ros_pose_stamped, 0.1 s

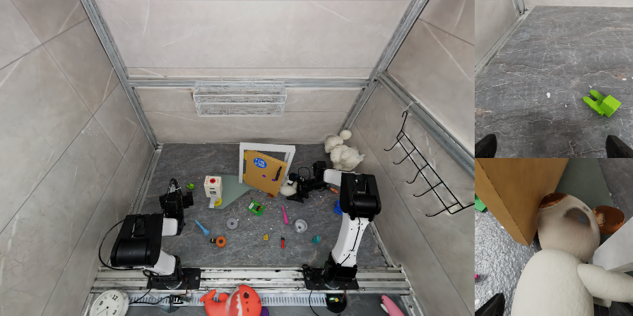R 389 -210 30, 12 75 -65, 99 -15 0, 89. L 349 356 64, 84 27 -47, 25 -96 -11, 93. Camera -120 63 901, 64 0 -77, 0 -100 0
right_pose: {position: {x: 0.3890, y: -0.2102, z: 0.0305}, orientation: {x: -0.688, y: -0.591, z: -0.320, w: 0.273}}
right_gripper: {position: 0.0890}
left_pose: {position: {x: 0.3494, y: 0.3560, z: 0.0637}, orientation: {x: -0.854, y: -0.082, z: -0.502, w: 0.112}}
left_gripper: {position: 0.0926}

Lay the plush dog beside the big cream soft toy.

right_pose: {position: {x: 0.3869, y: -0.2111, z: 0.0257}, orientation: {x: -0.691, y: -0.591, z: -0.316, w: 0.271}}
right_gripper: {position: 0.0876}
